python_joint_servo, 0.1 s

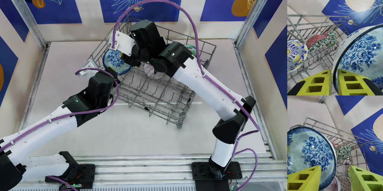R joints 50 102 117 -46 10 -35, 354 56 386, 68 53 -51, 72 -39 57, 34. L joints -45 66 53 -11 -40 -59, 324 128 292, 95 -5 -32, 18 -73 66, 5. Camera -179 -4 938, 52 0 -86, -2 -100 -1
right.servo_j([0.867, 1.778, 2.048, -0.801, 0.179, -0.609])
right.gripper.move(0.034)
left.servo_j([-0.794, 1.152, 0.928, -0.198, -0.693, -1.035])
left.gripper.move(0.005)

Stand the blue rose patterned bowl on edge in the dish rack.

right.servo_j([0.869, 1.779, 2.044, -0.803, 0.180, -0.611])
left.gripper.move(0.000)
